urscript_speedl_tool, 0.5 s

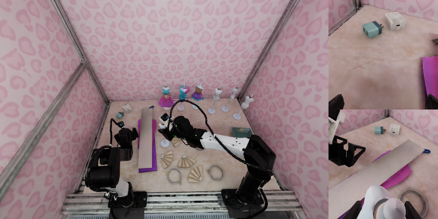R -27 693 439, -70 47 53, 61 0 79, 47. L -277 804 485, -28 47 84, 93 -8 35, 93. Camera 878, -2 77 64, 100 2 0

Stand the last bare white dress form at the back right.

speedl(in_tool([0.000, 0.000, 0.000, 0.00, 0.00, 0.00]), a=5) # right
rq_move(175) # right
speedl(in_tool([0.000, 0.000, 0.000, 0.00, 0.00, 0.00]), a=5) # left
rq_move(0) # left
